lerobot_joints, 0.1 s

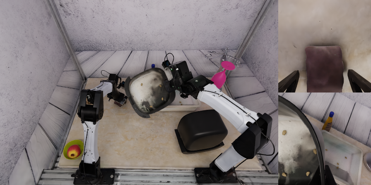R joints 35 90 90 -40 14 -3, 395 -88 303, 75 20 -63, 40 -89 19, 4. L joints -8 131 98 -40 8 22, 498 215 23, 28 -17 -94, -52 -85 0, 84. Camera -176 53 880, 65 2 -76, 0 -100 -3
{"right_j1.pos": 34.6, "right_j2.pos": 90.4, "right_j3.pos": 89.5, "right_j4.pos": -39.9, "right_j5.pos": 14.5, "right_j6.pos": -2.7, "right_grip.pos": 4, "left_j1.pos": -7.6, "left_j2.pos": 131.0, "left_j3.pos": 98.4, "left_j4.pos": -40.0, "left_j5.pos": 8.1, "left_j6.pos": 22.4, "left_grip.pos": 99}

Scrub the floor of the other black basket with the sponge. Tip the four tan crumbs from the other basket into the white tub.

{"right_j1.pos": 32.4, "right_j2.pos": 90.1, "right_j3.pos": 93.0, "right_j4.pos": -32.6, "right_j5.pos": 13.2, "right_j6.pos": -4.7, "right_grip.pos": 0, "left_j1.pos": -7.6, "left_j2.pos": 130.8, "left_j3.pos": 98.1, "left_j4.pos": -40.1, "left_j5.pos": 7.9, "left_j6.pos": 22.4, "left_grip.pos": 100}
